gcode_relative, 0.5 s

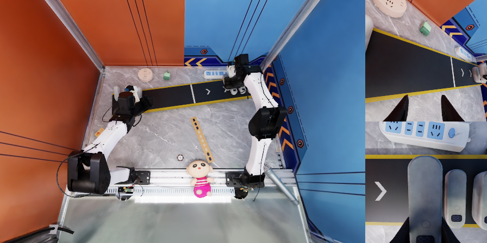R 534 -237 111, 36 9 -93, 19 -98 -2, 34. L 402 222 141, 74 -36 -56, 11 -76 64, 44. Camera 5 33 853, 36 0 -93, 2 -100 0

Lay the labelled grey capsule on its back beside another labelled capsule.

T1 G91 G1 X-0.7 Y-0.6 Z0.1 A0.2 B-0.3 C0.3 S14.6
T2 G91 G1 X34.0 Y55.9 Z-49.7 A31.9 B-13.4 C2.2 S43.4
